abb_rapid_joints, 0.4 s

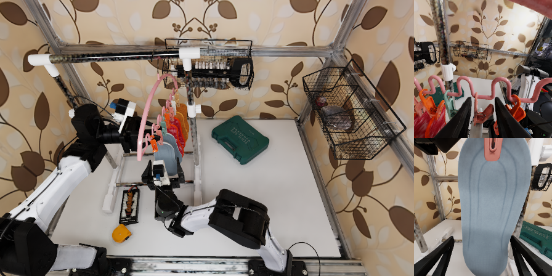R joints 70 120 63 73 63 -16, 302 94 235, 98 11 14, 11 -99 1, 93. L joints -9 78 67 9 78 -6, 297 92 400, 4 -100 -1, -99 -4 13, 40. Camera -120 -65 887, 64 1 -77, 1 -100 0
T_ROB_R: MoveAbsJ [69.8,119.9,63.1,73.3,62.9,-16.2], vmax, fine, tool0;
T_ROB_R: g_MoveTo 92.9;
T_ROB_L: MoveAbsJ [-9.5,78.3,67.3,8.6,77.9,-5.8], vmax, fine, tool0;
T_ROB_L: g_MoveTo 39.8;

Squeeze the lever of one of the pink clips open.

T_ROB_R: MoveAbsJ [67.8,120.7,64.7,70.7,60.7,-14.3], vmax, fine, tool0;
T_ROB_R: g_MoveTo 93.5;
T_ROB_L: MoveAbsJ [-10.6,78.0,65.3,10.7,75.6,0.5], vmax, fine, tool0;
T_ROB_L: g_MoveTo 40.0;
